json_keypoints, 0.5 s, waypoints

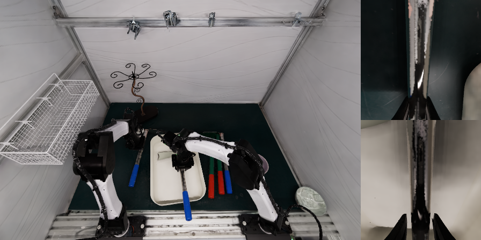R 233 48 52, -16 5 -99, 9 -99 -6, 35. L 371 282 28, 7 -16 -99, -7 -99 15, 21. Camera -58 61 794, 64 -1 -77, -2 -100 0
{"right": {"points": [252.7, 41.8, 170.4, 230.6, 74.7, 53.9, 235.5, 20.4, 50.4]}, "left": {"points": [362.2, 300.6, 146.1, 369.1, 261.8, 30.9, 372.1, 302.1, 24.8]}}

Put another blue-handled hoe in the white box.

{"right": {"points": [269.7, -0.5, 255.2, 263.0, 39.9, 139.0, 267.4, -15.0, 132.9]}, "left": {"points": [331.6, 256.7, 273.0, 341.8, 237.9, 154.2, 339.5, 264.7, 152.8]}}
